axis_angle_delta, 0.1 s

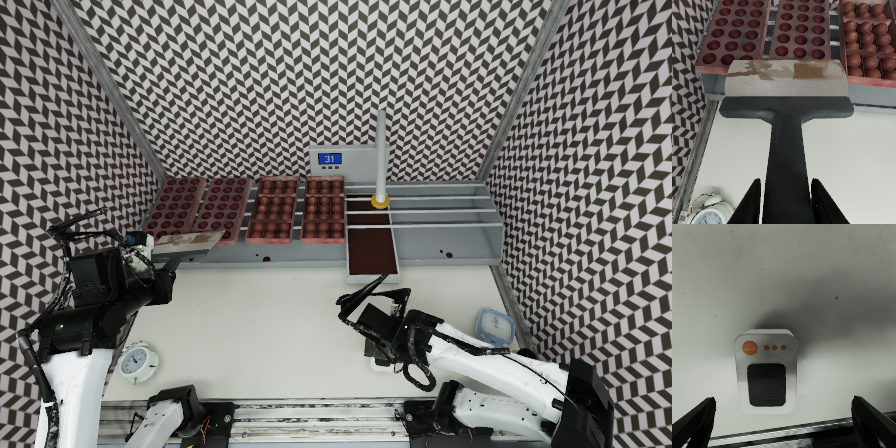R 140 -183 100, 30 -5 -95, -15 -99 0, 92. L 234 334 284, 73 6 -69, 9 -100 1, 34. Camera -112 -53 879, 64 1 -77, -1 -100 -1

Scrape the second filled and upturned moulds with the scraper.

right gripper: 9.3
left position: 5.0 3.5 3.2; rotation: 0.14 -0.46 -0.88 6.4; gripper: 0.0
